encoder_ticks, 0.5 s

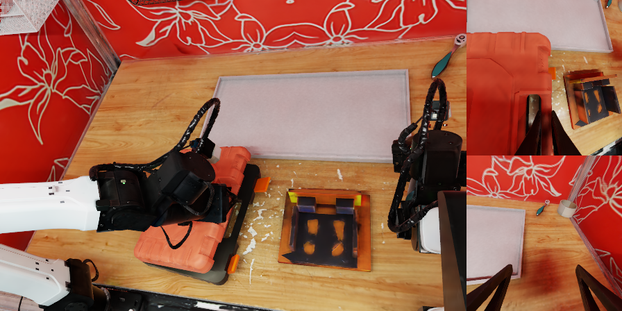R joints 3 83 17 42 15 -5, 356 -333 91, 89 -23 -40, -17 -97 18, 94. L joints -57 80 43 -19 -17 -49, 218 46 92, 52 -30 -80, -13 -95 27, 16. Camera -92 -191 705, 53 32 -79, 19 -95 -26
2086,2989,2240,2520,2222,1995,94,1400,2953,2532,1832,1859,1486,16

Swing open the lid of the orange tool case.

2175,2916,2463,2008,2481,2352,85,1483,2826,2490,1842,2006,1503,13
